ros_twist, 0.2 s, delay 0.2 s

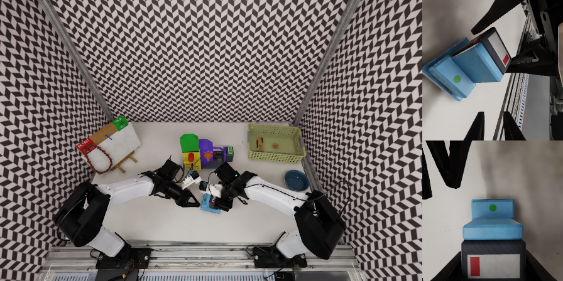R 208 -68 75, 9 38 -92, 97 -23 0, 64. L 185 23 92, -25 -79 -57, -61 -33 72, 20. Camera -111 -40 878, 63 0 -78, -1 -100 0

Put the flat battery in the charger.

right_twist: {linear: {x: 0.003, y: 0.000, z: 0.003}, angular: {x: 0.00, y: 0.00, z: 0.00}}
right_gripper: {position: 0.058}
left_twist: {linear: {x: 0.000, y: 0.000, z: 0.000}, angular: {x: 0.00, y: 0.00, z: 0.00}}
left_gripper: {position: 0.020}
